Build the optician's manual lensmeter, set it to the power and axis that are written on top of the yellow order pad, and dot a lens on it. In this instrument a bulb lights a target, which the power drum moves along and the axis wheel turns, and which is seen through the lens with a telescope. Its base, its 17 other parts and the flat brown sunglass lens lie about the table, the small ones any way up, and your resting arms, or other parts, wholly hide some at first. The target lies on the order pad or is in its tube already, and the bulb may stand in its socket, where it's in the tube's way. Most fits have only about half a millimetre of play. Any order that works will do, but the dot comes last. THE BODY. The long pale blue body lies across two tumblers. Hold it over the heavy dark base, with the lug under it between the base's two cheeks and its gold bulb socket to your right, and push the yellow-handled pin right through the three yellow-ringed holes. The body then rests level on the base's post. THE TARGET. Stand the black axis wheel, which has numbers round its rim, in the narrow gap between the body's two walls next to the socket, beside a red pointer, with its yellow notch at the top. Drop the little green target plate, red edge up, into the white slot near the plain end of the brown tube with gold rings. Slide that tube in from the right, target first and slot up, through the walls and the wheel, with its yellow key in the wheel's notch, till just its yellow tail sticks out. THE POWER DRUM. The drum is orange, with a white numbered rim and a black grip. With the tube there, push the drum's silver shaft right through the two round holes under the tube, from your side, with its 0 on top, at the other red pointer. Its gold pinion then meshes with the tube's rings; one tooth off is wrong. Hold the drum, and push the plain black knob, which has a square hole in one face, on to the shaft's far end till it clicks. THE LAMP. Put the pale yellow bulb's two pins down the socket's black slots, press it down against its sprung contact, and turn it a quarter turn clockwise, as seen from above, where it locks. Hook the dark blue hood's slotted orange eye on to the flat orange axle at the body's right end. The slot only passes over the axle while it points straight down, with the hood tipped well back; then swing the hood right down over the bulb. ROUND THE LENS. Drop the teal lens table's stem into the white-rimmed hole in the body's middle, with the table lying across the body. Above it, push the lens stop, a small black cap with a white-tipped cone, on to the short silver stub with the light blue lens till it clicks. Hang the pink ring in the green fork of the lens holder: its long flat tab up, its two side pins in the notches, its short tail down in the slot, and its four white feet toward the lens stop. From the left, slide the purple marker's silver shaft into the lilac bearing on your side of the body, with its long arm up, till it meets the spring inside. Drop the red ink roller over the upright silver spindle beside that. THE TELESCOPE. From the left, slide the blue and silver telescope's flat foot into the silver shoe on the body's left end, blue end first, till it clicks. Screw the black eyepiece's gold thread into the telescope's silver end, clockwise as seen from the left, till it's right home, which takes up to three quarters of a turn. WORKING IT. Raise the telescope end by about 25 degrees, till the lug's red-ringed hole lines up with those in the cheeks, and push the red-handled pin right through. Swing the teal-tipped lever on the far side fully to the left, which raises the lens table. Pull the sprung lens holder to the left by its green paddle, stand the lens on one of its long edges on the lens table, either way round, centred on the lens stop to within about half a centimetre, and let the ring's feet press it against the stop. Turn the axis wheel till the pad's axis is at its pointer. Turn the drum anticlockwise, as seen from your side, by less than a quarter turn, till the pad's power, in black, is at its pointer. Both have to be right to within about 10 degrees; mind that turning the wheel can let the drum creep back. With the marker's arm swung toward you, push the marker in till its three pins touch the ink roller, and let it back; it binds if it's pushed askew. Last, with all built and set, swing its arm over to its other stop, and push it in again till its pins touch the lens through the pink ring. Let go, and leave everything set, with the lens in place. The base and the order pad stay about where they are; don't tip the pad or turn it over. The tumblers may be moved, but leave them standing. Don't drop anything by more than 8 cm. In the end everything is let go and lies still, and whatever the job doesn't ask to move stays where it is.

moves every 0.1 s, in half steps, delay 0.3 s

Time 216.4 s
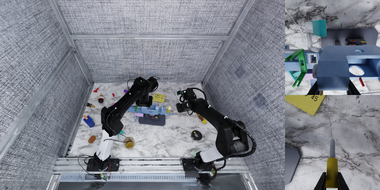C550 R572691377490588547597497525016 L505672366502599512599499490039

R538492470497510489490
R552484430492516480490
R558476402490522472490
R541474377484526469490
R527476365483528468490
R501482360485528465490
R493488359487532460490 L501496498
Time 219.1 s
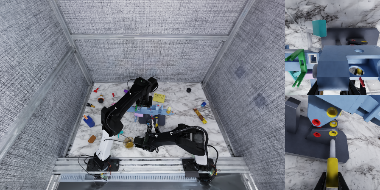C550 R527704343531544584589455492016 L505672366502599511599499490039

R498490504510498489490
R499492502506498492490
R504494502505500494490
R504496500
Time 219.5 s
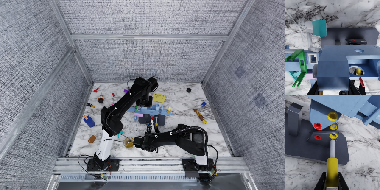C550 R526703344530541586589454491016 L505672366502599511599499490039

hold
hold
hold
hold
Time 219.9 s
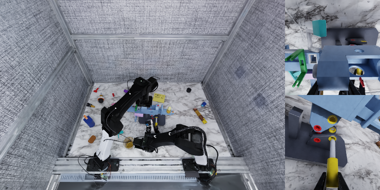C550 R526702344531537587587452490016 L505672366502599511599499490039

hold
L503504504
L507506504
L505506503
L504508505
L504512502
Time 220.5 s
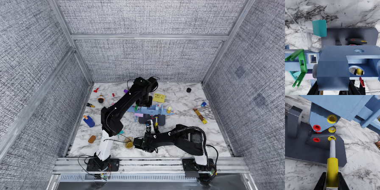C550 R526702344531537587587452490016 L505672366502599511599499490039

L505514503
L505518503
L508520502
L510524503
L511528501
L512532502
L512534502
L511528501
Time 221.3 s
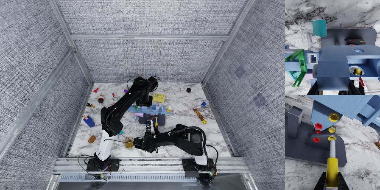C550 R526702344531537587587452490016 L506671366503599512599498490039

L508526502
L508524502
L506522501
L506520501
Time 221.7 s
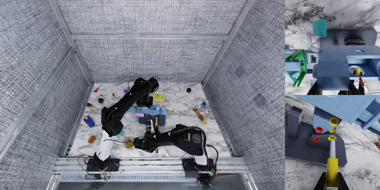C550 R526702344531537587587452490016 L507673366503599512599498489039

L505520503
L504518502
L504514502
L502510501
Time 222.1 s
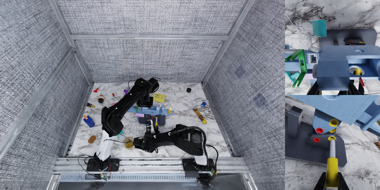C550 R526702344531537587587452490016 L507674366503599512599498489039

L502508501
L499508502
L499506502
L499504502
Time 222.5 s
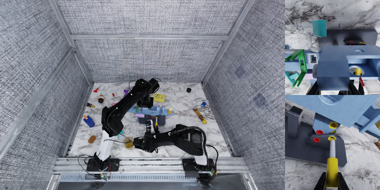C550 R526702344531537587587452490016 L507675366503599512599498490039

L499504502
L499504502
hold
hold
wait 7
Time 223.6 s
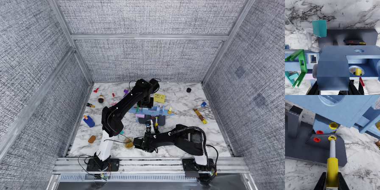C550 R526703344531538587587452490016 L508675366503599512599499490039

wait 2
L504506500
L507512499
L510518498
L512524499
L514524498
L512520499
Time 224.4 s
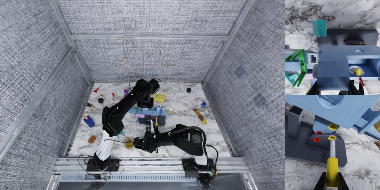C550 R526703344531538587587452490016 L508676366502599511599499490039

L510520498
L509522500
L507518499
L505514498
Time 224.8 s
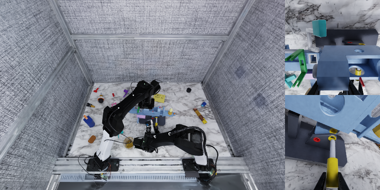C550 R526703344531538587587452490016 L509678366503599511599499489039

L503510499
L503510499
L501508498
L501508498
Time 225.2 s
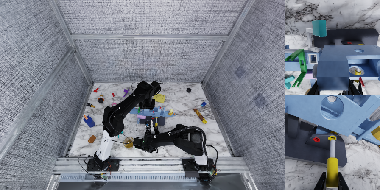C550 R526703344531538587587452490016 L510680366503599511599499489039

L500506500
hold
hold
hold
